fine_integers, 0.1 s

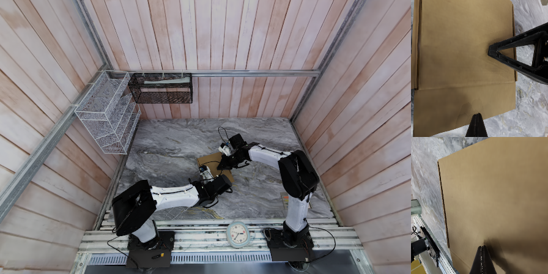R 328 -11 64, -2 67 -74, 22 -72 -66, 0. L 235 2 77, 62 -27 -74, 26 -81 52, 0. Camera -121 61 878, 64 0 -77, -1 -100 -1
32843,-1084,6415,-23940,-2758,-733,0,23494,190,7659,25128,5931,7960,0

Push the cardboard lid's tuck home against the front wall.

32709,-1233,6056,-24186,-2694,-538,0,23598,-55,5942,25148,5943,7939,0
